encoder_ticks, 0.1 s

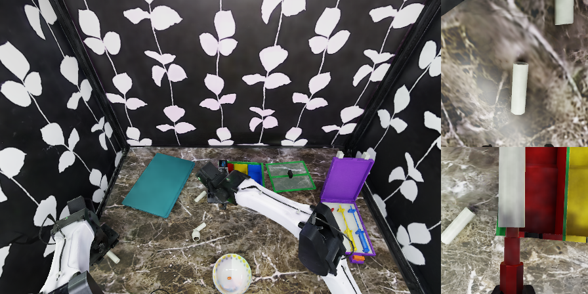R joints 51 131 118 -53 21 46, 391 70 119, 52 6 -85, 1 -100 -7, 14. L joints 33 75 50 -57 -4 -26, 189 441 94, 7 13 -99, 86 -51 0, 35. Camera -60 57 836, 70 2 -72, 2 -100 -1
2629,3536,3389,1446,2291,2567,14,2421,2900,2617,1404,2001,1756,35

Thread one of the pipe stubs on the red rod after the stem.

2626,3572,3382,1442,2326,2597,0,2421,2900,2617,1404,2001,1756,36
